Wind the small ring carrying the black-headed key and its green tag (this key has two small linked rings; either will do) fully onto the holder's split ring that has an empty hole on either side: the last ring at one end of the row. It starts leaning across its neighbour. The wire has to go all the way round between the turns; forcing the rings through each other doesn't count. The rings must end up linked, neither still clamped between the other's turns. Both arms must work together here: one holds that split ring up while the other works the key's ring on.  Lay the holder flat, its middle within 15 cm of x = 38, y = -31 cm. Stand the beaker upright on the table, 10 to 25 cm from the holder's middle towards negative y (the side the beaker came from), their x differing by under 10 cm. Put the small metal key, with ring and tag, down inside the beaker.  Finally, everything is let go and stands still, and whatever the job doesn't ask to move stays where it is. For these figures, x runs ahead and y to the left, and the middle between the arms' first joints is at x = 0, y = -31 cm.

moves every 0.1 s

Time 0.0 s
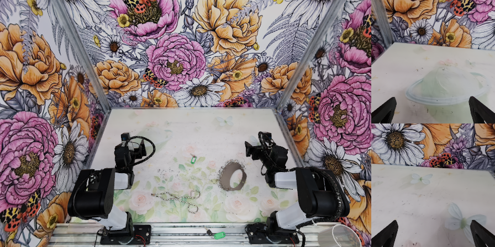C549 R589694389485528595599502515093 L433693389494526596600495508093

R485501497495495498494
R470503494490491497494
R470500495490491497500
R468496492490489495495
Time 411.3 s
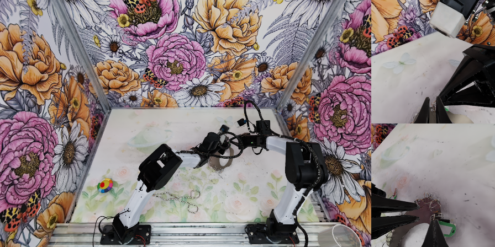C549 R560703396428556540567543560001 L555697397567530568571498430009

R499483504509499499499 L497524497498500504500
R499483504509499499499 L497525497498500504500
R499483504509499499499 L497526497497500504500
R499483504508499499499 L497526497497500505500
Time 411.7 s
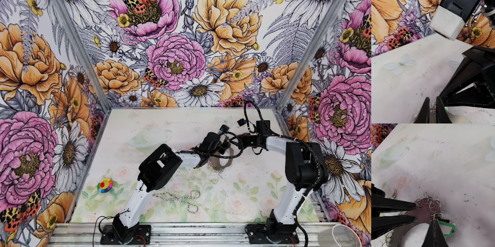C549 R560703396428556541567543561001 L555696397567530568571498430009

R499483503508499499499 L497526496497500505500
R499483503508499499499 L497526496497500505500
R499483503508499499499 L497526496497500505500
R499483503508499499499 L497526497497500505500
R499483503508499499499 L497526497497500505500
R499485504507499499499 L497525497497500505500
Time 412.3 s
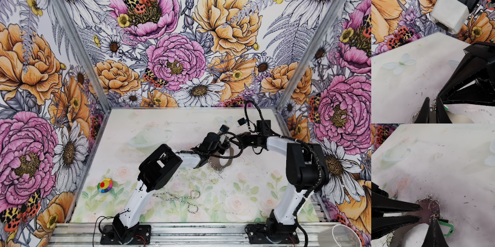C549 R560701397428555542567540562001 L555697397567530568571498430009

R499490503505499499499 L497525497497500504500
R500497502 L497524497497500504500
L497524497497500504500
L498523497498500504500
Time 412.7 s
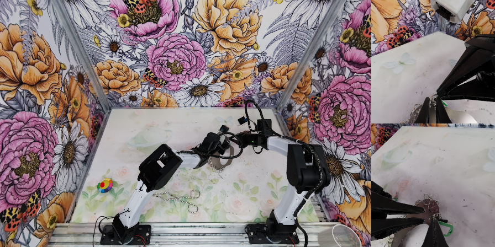C549 R560699397428554543567538564001 L555697397567530568571498430009

L498523497498500504500
L498523498498500504500
L498522498498500504500
L498522498498500504500
L498522498498500504500
L498522498498500504500
L498522498498500504500
L498521499498500504500
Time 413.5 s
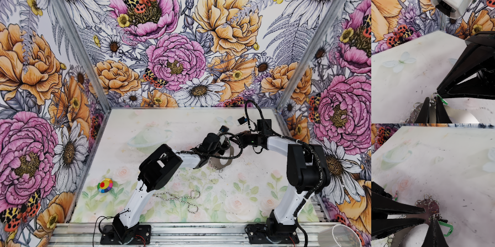C549 R560699397428554543567538564001 L555699397567531567571499430009

L498519499498500503500
L498512499
L499505500
L500503500
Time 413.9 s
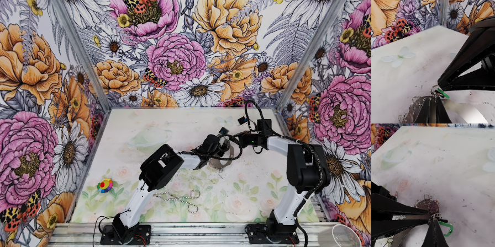C549 R560699397428554544567538564001 L555702396566533567571499430009

L500503500
L500503500
L500502500
L500503500
L500503500
L500502500
L500503500
L500502500
L500503500
L500503500
L500502500
L500503500
L500503500
L500503500
L500502500500500501506
L501502500500500501506
L501502500
L500502500
